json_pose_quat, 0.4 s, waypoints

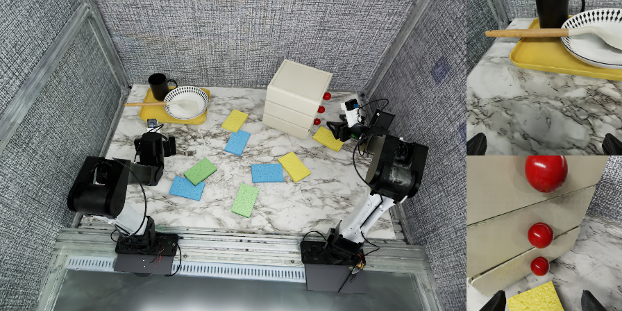R 472 -356 126, 79 47 -40, 53 -85 5, 60. L 376 335 92, 87 27 -42, 24 -96 -13, 93. Camera -200 6 900, 54 3 -84, 5 -100 0
{"right": {"position": [0.472, -0.356, 0.126], "rotation": [0.132, -0.799, -0.245, -0.533], "gripper": 0.060}, "left": {"position": [0.376, 0.335, 0.092], "rotation": [0.121, -0.840, -0.065, -0.525], "gripper": 0.093}}

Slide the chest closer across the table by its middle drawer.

{"right": {"position": [0.477, -0.363, 0.129], "rotation": [0.194, -0.784, -0.303, -0.506]}}
